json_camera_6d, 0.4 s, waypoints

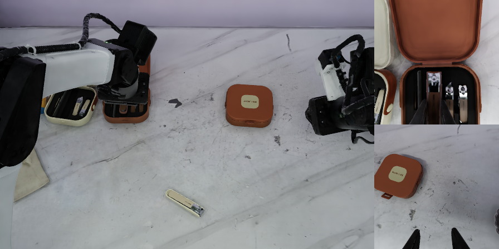R 266 -24 782, -15 -3 99, 97 -19 14, 38. L -144 -68 902, -13 14 98, 99 8 12, 17. Camera 724, -1 -59 -80
{"right": {"position": [0.266, -0.024, 0.782], "rotation": [-0.186, -0.981, -0.056, 0.971, -0.192, 0.141], "gripper": 0.038}, "left": {"position": [-0.144, -0.068, 0.902], "rotation": [0.066, -0.986, 0.152, 0.989, 0.085, 0.122], "gripper": 0.017}}

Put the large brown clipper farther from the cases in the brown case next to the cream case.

{"right": {"position": [0.266, -0.024, 0.782], "rotation": [-0.186, -0.981, -0.056, 0.971, -0.192, 0.140], "gripper": 0.039}, "left": {"position": [-0.147, -0.054, 0.912], "rotation": [0.074, -0.978, 0.194, 0.986, 0.101, 0.136], "gripper": 0.011}}
